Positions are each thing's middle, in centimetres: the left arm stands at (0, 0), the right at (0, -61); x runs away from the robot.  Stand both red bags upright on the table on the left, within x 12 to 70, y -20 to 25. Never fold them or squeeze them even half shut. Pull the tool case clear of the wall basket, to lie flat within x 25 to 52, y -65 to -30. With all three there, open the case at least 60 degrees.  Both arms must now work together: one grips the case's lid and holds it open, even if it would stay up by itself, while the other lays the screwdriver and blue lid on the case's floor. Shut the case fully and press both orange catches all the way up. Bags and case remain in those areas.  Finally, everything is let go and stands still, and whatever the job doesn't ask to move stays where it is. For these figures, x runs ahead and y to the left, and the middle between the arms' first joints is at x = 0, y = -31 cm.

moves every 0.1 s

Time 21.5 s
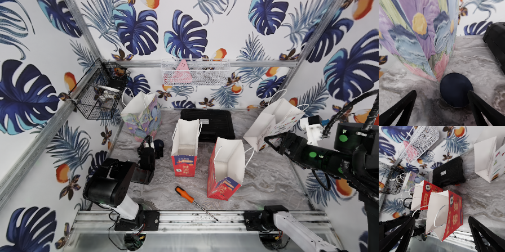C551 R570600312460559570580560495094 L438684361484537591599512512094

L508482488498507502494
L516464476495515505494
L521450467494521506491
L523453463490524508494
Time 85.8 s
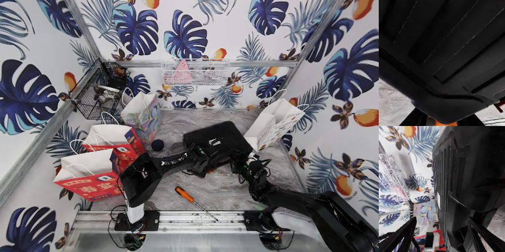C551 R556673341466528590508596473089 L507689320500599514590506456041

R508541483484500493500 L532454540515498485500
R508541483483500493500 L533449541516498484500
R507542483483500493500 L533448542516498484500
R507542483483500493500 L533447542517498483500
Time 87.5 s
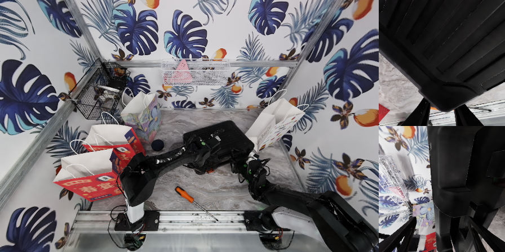C551 R556673342468530590509595472089 L507678322499599511590506456039

R497523505485499494500 L532466537518499483500
R496518505486499495500 L532466537518499483500
R496511506488499495500 L532466537518499483500
R497506507492499497495 L532466537518499483500
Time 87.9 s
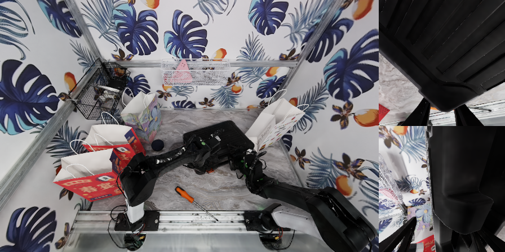C551 R554675345469538587513593464088 L507678322499599511590506456039

R496502508496499499495 L532466537518499483500
R497502506506499503478 L532466537518499483500
R497503506514499506480 L532466537518499483500
R498500505521499508471 L532466537518499483500
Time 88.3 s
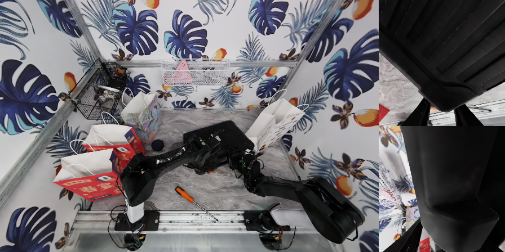C551 R554678347467533588511594468060 L507678322499599511590506456039

R498496505525499510481 L532466537518499483500
R499493502518499507460 L523473527518499483514
R500492501511500504460 L513480516518498484509
R501493499504500502464 L510483513516498486500
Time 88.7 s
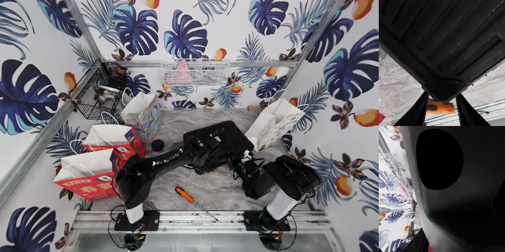C551 R553678348466517592506599484037 L509676324507598519590502456049

R501496499502500501464 L499493501512498490507
R501496499502500501464 L490505489507498494508
R501496499 L489506487504498496505
R501496499 L485504481502498497505
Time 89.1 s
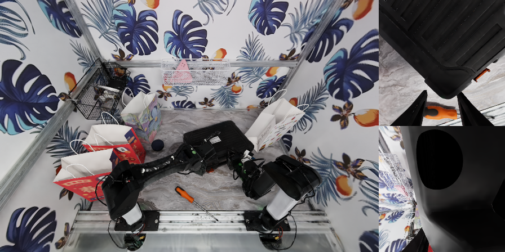C551 R553678348466517592506599484037 L506677321512596525590500456056

R501496499 L485501482502498497505
R501496499 L481503477
R501496499 L486501484
R501496499 L488500487500497500500
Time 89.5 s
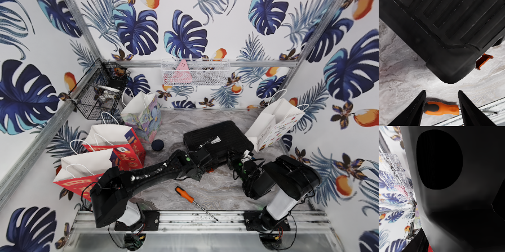C551 R553678348466517592506599484037 L502678316514595527589499455060

R501496499 L488500488500497500500
R501496499 L486501485500497501500
R501496499 L486500486
R501496499 L487500488499497501500
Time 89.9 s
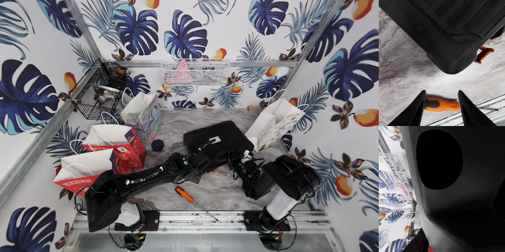C551 R553678348466517592506599484037 L501678313515595527589499455060

R501496499 L487501489499497501500
R501496499 L486502488499497502500
R501496499 L486502487499498502500
R501496499 L487502489499498502500
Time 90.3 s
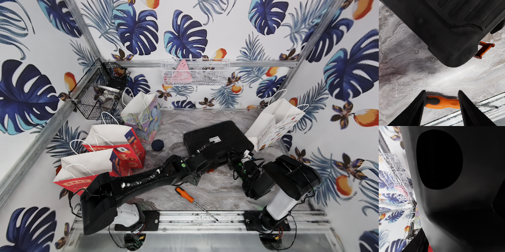C551 R553678348466517592506599484037 L499677311516595528590498456060

R501496499 L488502492499497502500
R501496499 L490502494498497502500
R501496499 L490503494498497502500
R501496499 L490503494498498502500
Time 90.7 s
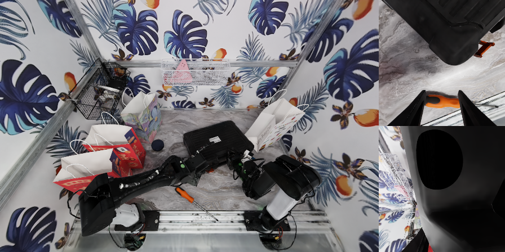C551 R553678348466517592506599484037 L499677311516595528590498456060

R501496499 L490503494498498502500
R501496499 L492502495498498502500
R501496499 L494501496
R501496499 L496501498
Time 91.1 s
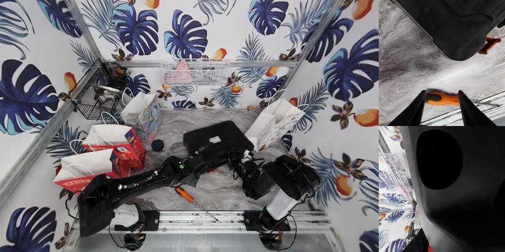C551 R553678348466517592506599484037 L497678310514595527591499458060

R501496499 L498501499
R501496499
R501496499
R501496499
R500487501498500499490 L489501510504498500506
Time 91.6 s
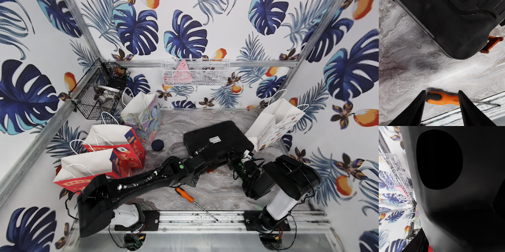C551 R553678348466517592506598484037 L496678309513595527591499458061

R499478504494499498490 L477502520508496500506
R498471507490500496490 L469501529512494500500
R498478507492499497490 L481498527511496499500
R496475511491500497490 L484497530512496499505
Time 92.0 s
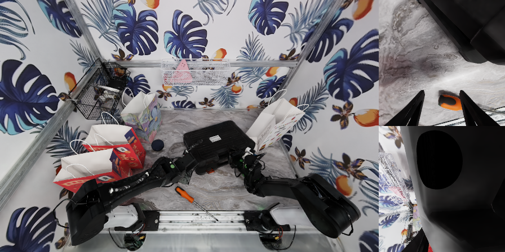C551 R553673349467527590509596474037 L487679314510594534594503465066

R495470513489500496490 L483498534513494499505
R494468515488500496490 L478500535513492500500
R493463519484500494490 L478498539514488500500
R492460521482499493490 L480498541515485500500
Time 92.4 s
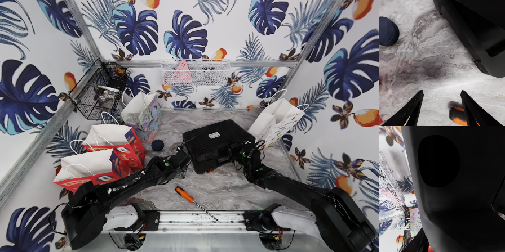C551 R551665353469542585514591460037 L479680323505590543597506476069

R491457524479499492490 L480498543516481500507
R491458524479500492490 L480500542515479500507
R491461525479500493490 L481502541514477500507
R491465524480500493490 L481503540513475500500
